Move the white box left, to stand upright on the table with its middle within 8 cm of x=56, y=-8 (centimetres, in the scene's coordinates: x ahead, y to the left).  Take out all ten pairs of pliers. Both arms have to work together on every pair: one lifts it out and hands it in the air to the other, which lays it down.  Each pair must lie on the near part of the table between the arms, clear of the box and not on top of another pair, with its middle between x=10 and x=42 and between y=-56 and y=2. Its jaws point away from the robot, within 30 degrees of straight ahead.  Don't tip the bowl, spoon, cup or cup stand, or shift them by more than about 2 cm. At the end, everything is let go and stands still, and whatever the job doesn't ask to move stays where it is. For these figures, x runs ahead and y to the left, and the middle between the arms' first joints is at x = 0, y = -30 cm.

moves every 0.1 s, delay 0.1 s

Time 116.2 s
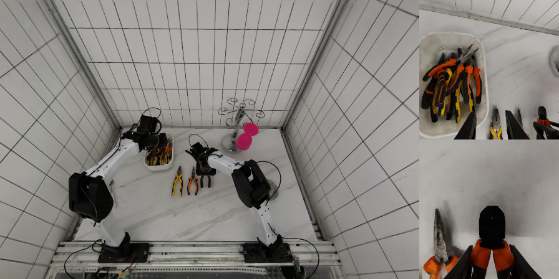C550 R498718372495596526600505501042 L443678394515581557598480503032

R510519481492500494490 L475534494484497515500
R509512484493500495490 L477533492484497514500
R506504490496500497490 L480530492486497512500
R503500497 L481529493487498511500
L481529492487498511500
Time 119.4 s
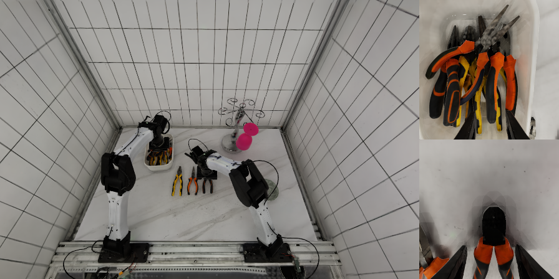C550 R500722368500598519600500501059 L436704399495597524599502510032

R500457499508500506500 L500534500496497498500
R502464498507500505500 L501529499497498498500
R503471495505500503500 L501521498497498498500
R505481494503500502500 L501513497498498499500
R505485493502500501500 L501510497498498499500
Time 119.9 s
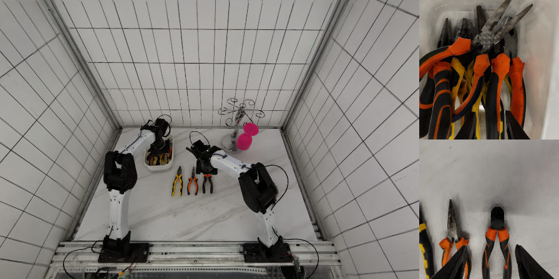C550 R499708370492595529600508502059 L436710400496597523599502511032

R505485493503500501500 L501510496497498499500
R504485494503500501500 L501511495497498499500
R504490494 L501510495497498499500
R504492494 L500508495
R504493494501500500500 L501504497
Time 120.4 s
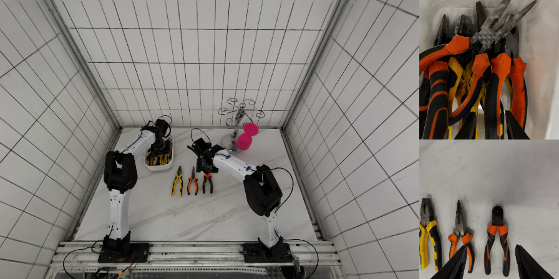C550 R499703369490594532599510502059 L436712400496598521599501512032

R504491494502500500500
R503488495
R503488495503500501500
R503493495
R503496495
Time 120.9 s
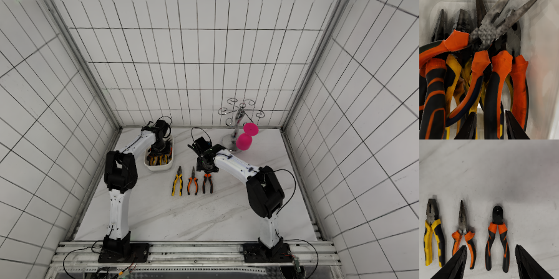C550 R499700369488593534599512502059 L436713399496598520599501513032

R503499495
R503500495
R503500495
R501499497
R500498500
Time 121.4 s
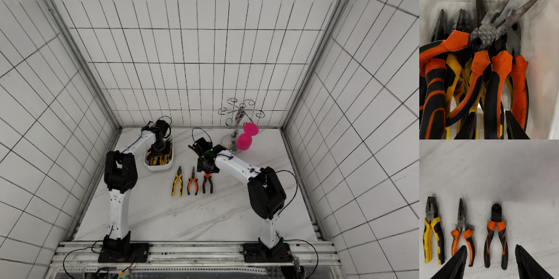C550 R500700368489593534599511502059 L436713399496598520599501513032

hold
hold
hold
L500500500500500500469
L500500500500500500469
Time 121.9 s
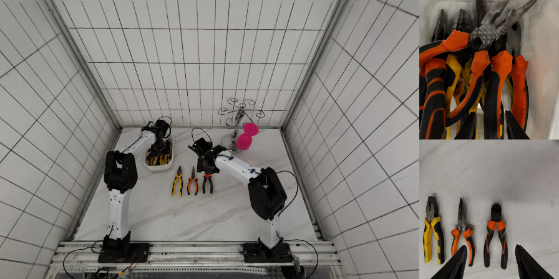C550 R500699368489593535599511502059 L436713399496598520599501513023

L500500500500500500487
L500500500500500500487
L500500500500500500487
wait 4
R498496500500499503500 L498491493501506496490
R497492500500499507500 L496481487503511493490
R493486499500497513500 L496468487507510494490
R490480500500496518500 L497453489510508497490
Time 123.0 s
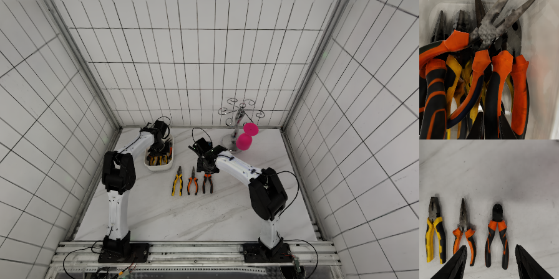C550 R499698367485592535599515503059 L435712398502597523600496508015

R488477501500496521500 L500440498514501501490
R488478503500495521500 L502431510519495503490
R488483502500495517500 L503433518520493502490
R488485501500495516500 L504428518519493496490
R487485501500495517500 L503421518519494490490
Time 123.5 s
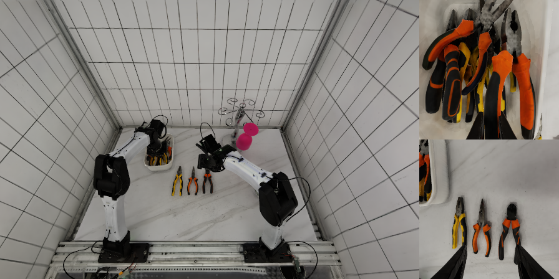C550 R497691367466587536594535506059 L435703395498596526600499510015

R491488501500496513500 L503428516518496490490
R491486502500496513500 L503427514517497488490
R489482502501496516500 L504427508516497482490
R488479502500495520500 L507425503515498476490
R487475502501495523500 L512425496516499472490
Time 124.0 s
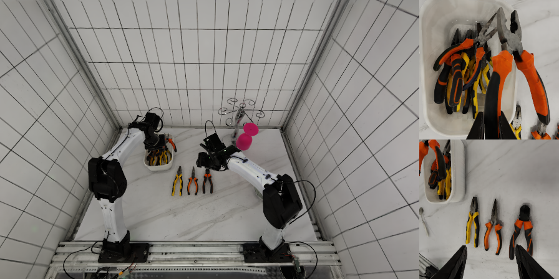C550 R494687367451581534587549509059 L436690396510594533598484514015

R485471503501494525500 L518427491517500469490
R483470502501494526500 L524437486517501468490
R482468502501493526500 L528444486516502467490
R483468501502493526500 L529447488517502467490
R483467501502493527500 L529444490519501466490
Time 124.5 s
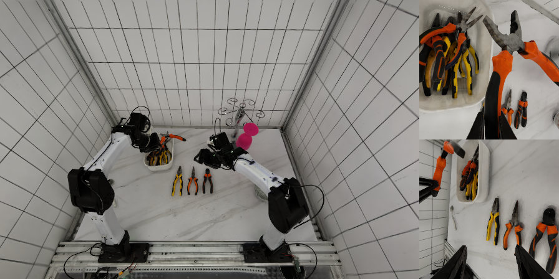C550 R491680367431565532571570512059 L440681386538585537587453517015

R484466501502493527500 L529440491521501466490
R484464502502493527500 L529436491522502466490
R484462502503493527500 L529433492523502465490
R485462501503493527500 L528433492523502465490
R486461500504493527500 L527433490523503465490
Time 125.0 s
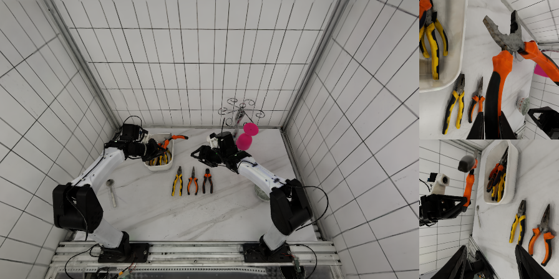C550 R486673368416545529551585514059 L447677378560568542567428519015

R487459500504492527500 L526432489524503466490
R488458501505492527505 L526430487525503466490
R489458501505493527505 L525428486526503466490
R490462501504493526500 L526426484526504466490
R493474501503494519500 L520429491526504474490
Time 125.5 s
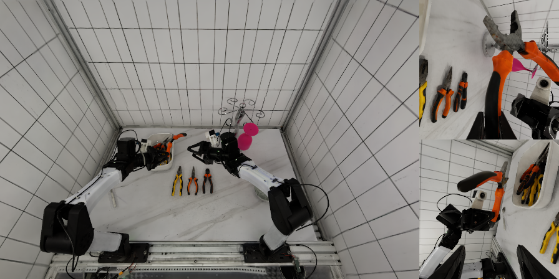C550 R482662367405518525522596517063 L454673370577541549536409519015

R493478502503494518500 L521427487526504475490
R492479502502494519500 L520425484527504474490
R492480501502494520500 L520428478527503472490
R494485501502494516500 L516431481526503477490
R495485499502495515500 L512430482526502478490
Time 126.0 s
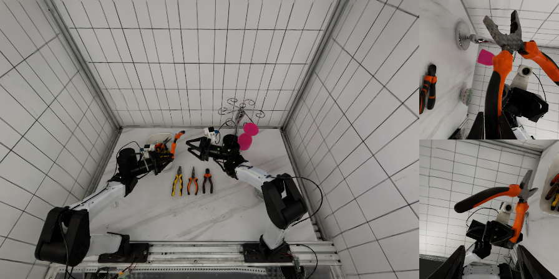C550 R479653369403493522498598519063 L462668364585514551507401515015

R495485498503495513500 L508430485527500480490
R495488498503495512500 L506435484526499482490
R494492497502495510500 L505440485524499484490
R494494498502495508500 L503444486523499485490
R495496498502496506500 L501448490522498488490
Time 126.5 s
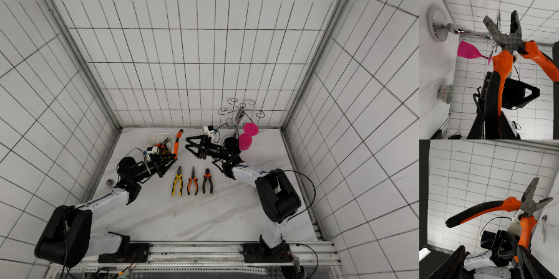C550 R478648368404480518483597520063 L466661360586496551490401508015

R495496499502497505500 L500451490521498489490
R495495500502497506500 L501455489520498489490
R494495501502497506500 L502457487519498488490
R494497502502498505500 L501459488518498490490
R495497503502499504500 L498459491518498491490
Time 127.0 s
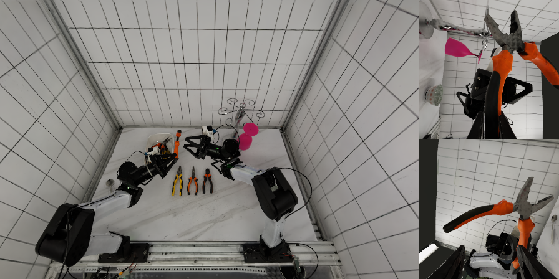C550 R477647367405475516478596519063 L468658358585488552483402506015

R496496503502499503500 L496458493518498493490
R497497504502500502500 L496460493518498494490
R497499504 L497463493517498495490
R496499505 L497463493517498495490
R497500504 L497465493516499495490
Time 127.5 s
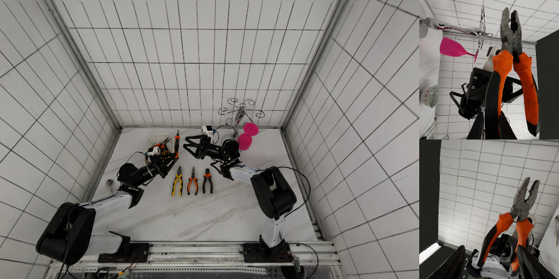C550 R477646368405472516476595520063 L467656358584484552480402502015

R498500502 L497468493515499496490
L498472493513500497490
L499478495510500498490
L499485497507500498490
L500493499503500499490
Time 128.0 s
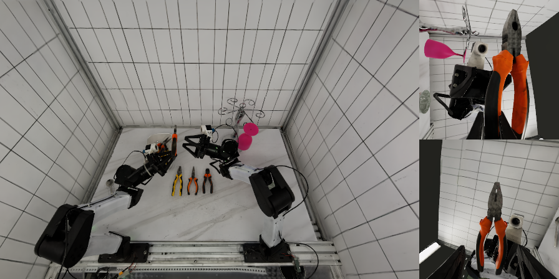C550 R476646368405472515475595520063 L467648356583475550476403490015

hold
L501503501
L501503502
L500503502
L500503502
L500504502
L500504502
L500504502
L500503501
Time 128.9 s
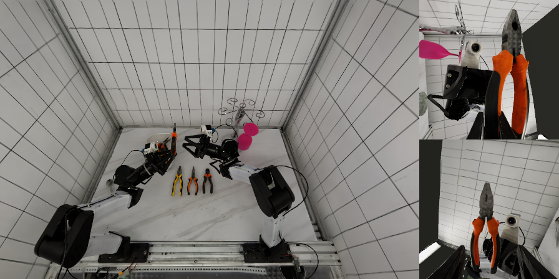C550 R476646368405472515475595520063 L467647356583474550476404489015

L500502501
hold
hold
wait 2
R490495501499500500500
R482491502497499500500
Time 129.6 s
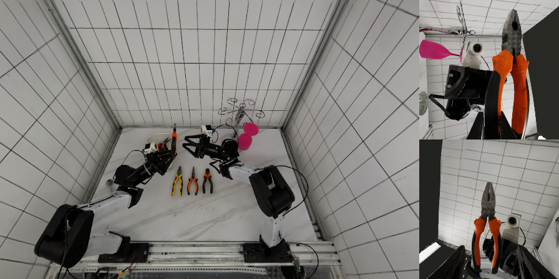C550 R476646368405472515475595521063 L467648356583474550476403490015

R480491503496499500500
R481498505495500499500
R484506508494501498500
R485509509494502497500
R487508508495501497500
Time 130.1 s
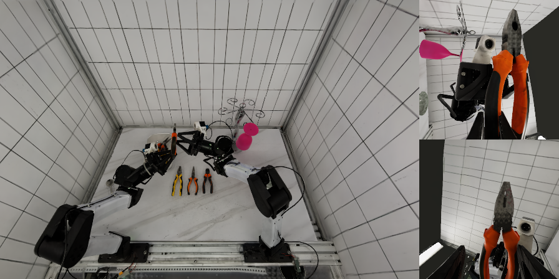C550 R468640368406470514473594520063 L467648356583474550476403490015

R489506507496501498500
R493506506497501498500
R493507505497501498500
R492506505498501498500
R490505505
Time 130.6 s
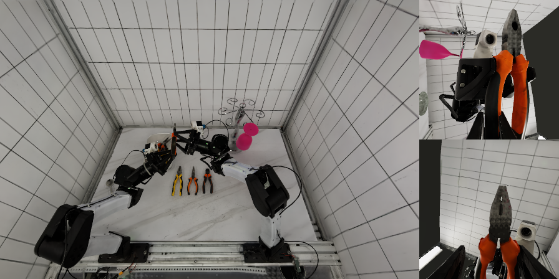C550 R466640369406471515473595518063 L467648356583474550476403490015

R492506505
R495508504498501498500
R498508503498501498500
R499508503498500498500
R498508503498500498500
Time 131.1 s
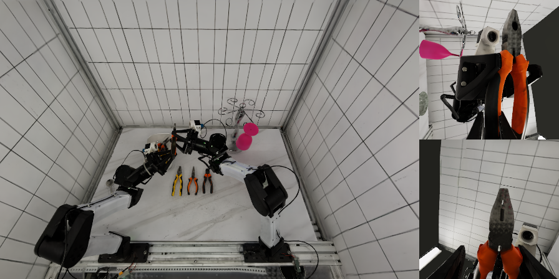C550 R464639369406471515473595519063 L467648356583474550476403490015

R498508503
R499507502
R499505502
R500502501
hold
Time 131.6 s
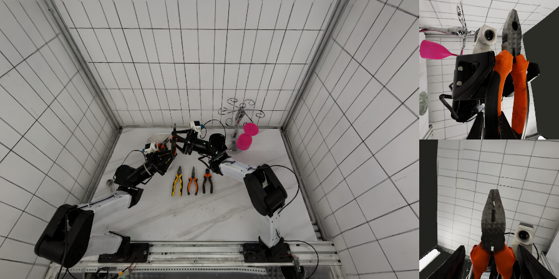C550 R463641370405472516475595517063 L467648357583474550476403490015

hold
hold
hold
R500499500500500500460
R500500500500500500460
R501499500500500500460
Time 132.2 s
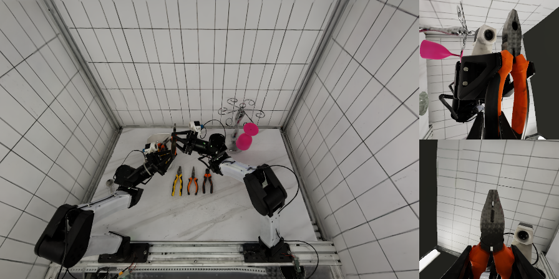C550 R463641370405472516475595517046 L467648357583475550476403490015

R500500500500500500460
R500500499500500500460
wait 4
L500500500501500500516
L500500500501500500516
L500500500500500500514
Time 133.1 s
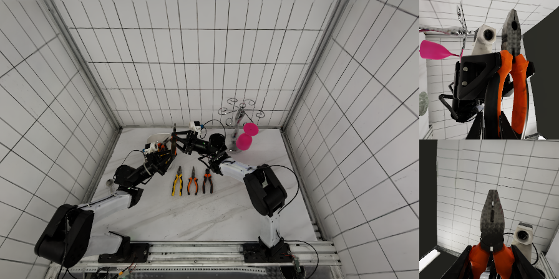C550 R463642370405473516476596516046 L467647356583474550476404489022

R501497499 L500504501
R501497499 L500504501
R501497499 L501504501
R513499504501500497490 L493507496
R525501509501501494490 L485509492
R527512506500501486490 L474516487497500505500
R530520503500503481490 L463517485498500508500
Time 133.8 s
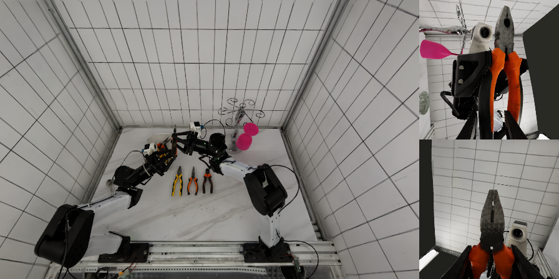C550 R466645372403479516481597514046 L463649356583475551478403489029

R522511497501502485490 L473513486498501507500
R516510490502500483490 L486523496494503513500
R515513487502500481490 L494532507490504519500
R518520487502500477490 L493536515489503525500
R521523488502501476490 L490533519490501527500
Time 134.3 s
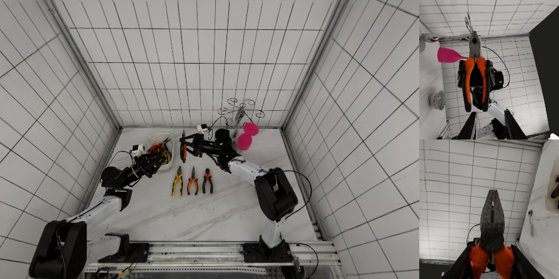C550 R472656372402505519507599511046 L454651356584487552494401486029

R523525490502501475490 L491536516489501528500
R524525492502502474490 L491542515487501529500
R525521493502502474490 L490545513487501529500
R526516494503502474490 L489548514486501529500
R528513494504501475490 L487551513485500529500
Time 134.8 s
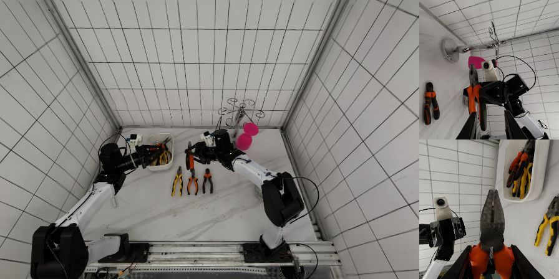C550 R479672368410539519541591507046 L451655366583517554527405488029

R529513495504501475490 L485550512485499529500
R531514495503501475490 L484547511487498530500
R532515495503501475490 L484544510487498530500
R533516496502502475490 L484543509488499530500
R533518497501502474490 L485541508488499530500
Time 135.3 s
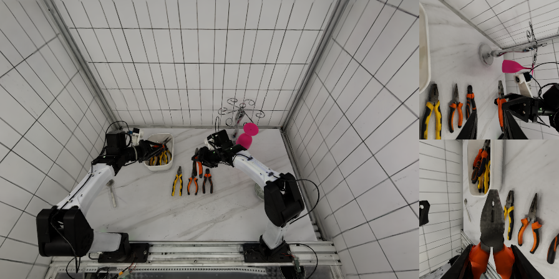C550 R489682366428566520569572507046 L445665376569548555559419497029

R534520498500502474490 L485541507488499529500
R534521499500502474490 L484539508488499529500
R535526499499502473490 L483538508488499530500
R537528499498502472490 L482537509488498530500
R537527499498503472490 L481536507488498530500
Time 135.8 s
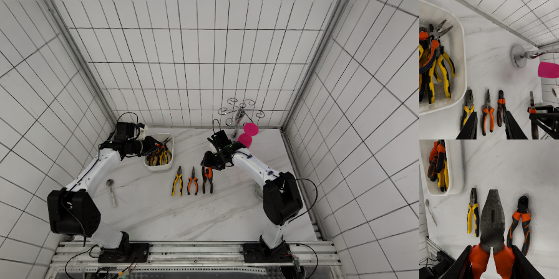C550 R500691366451585521587549505046 L441672383550569553581441501029

R537525499498503473490 L480536507488498530500
R536524498498503473490 L479535507488497530500
R536524498498502473490 L479535507488497530500
R532529498499502475490 L479533505488497529500
R529532498499502477490 L480531503489498527500
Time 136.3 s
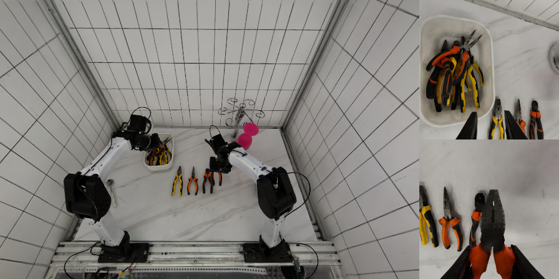C550 R513703366484597519599516502046 L437681393520585549596474506029

R525530498499502482490 L481527499490498523500
R519532496498501487490 L484522495490498518500
R513529497499501492490 L486518493491498514500
R508525499500501495490 L489516493492498511500
R506521500500501497490 L491516491492499509500
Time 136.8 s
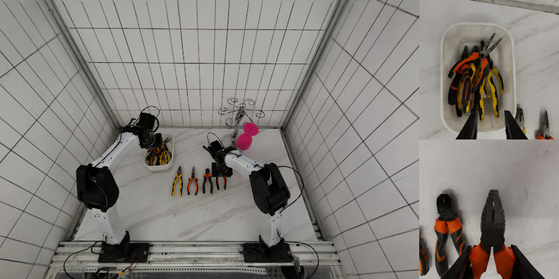C550 R519714366498598519600502502046 L433685396502588547599494508029

R505517500 L494517490491499507500
R505514499 L495516490492499506500
R505512498 L496515490492499505500
R506512497499501497490 L496514489492499504500
R507513497498502497490 L497514489492500503500
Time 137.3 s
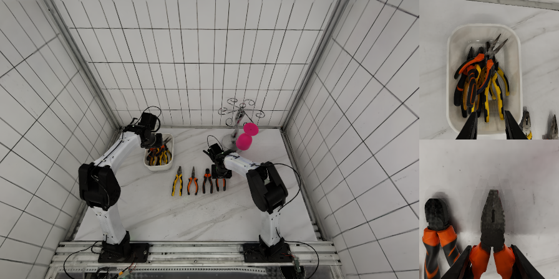C550 R518719367497598520600502502046 L432685397497588547600498509029

R507514496498502497490 L497514488492500503500
R507513495498502497490 L497514488492500503500
R507510495498502497490 L498513490493500502500
R507507495498502497490 L498509493495500501500
R507505496498502498490 L499504496
